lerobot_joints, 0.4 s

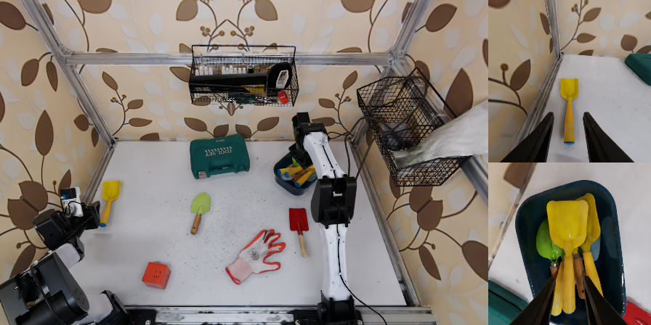R joints 5 140 135 -70 12 60, 534 -289 99, 29 -17 -94, -82 -55 -16, 40. L joints 38 75 25 22 28 13, 325 459 127, 92 10 -39, 12 -99 1, 46. Camera -132 -63 889, 64 1 -76, 0 -100 -1
{"right_j1.pos": 5.1, "right_j2.pos": 140.0, "right_j3.pos": 135.2, "right_j4.pos": -69.8, "right_j5.pos": 11.9, "right_j6.pos": 60.5, "right_grip.pos": 42, "left_j1.pos": 37.8, "left_j2.pos": 75.1, "left_j3.pos": 25.1, "left_j4.pos": 22.0, "left_j5.pos": 28.3, "left_j6.pos": 13.0, "left_grip.pos": 49}

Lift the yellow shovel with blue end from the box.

{"right_j1.pos": 4.9, "right_j2.pos": 140.2, "right_j3.pos": 132.1, "right_j4.pos": -66.0, "right_j5.pos": 11.9, "right_j6.pos": 60.3, "right_grip.pos": 37, "left_j1.pos": 37.8, "left_j2.pos": 75.1, "left_j3.pos": 25.1, "left_j4.pos": 22.0, "left_j5.pos": 28.3, "left_j6.pos": 13.0, "left_grip.pos": 50}
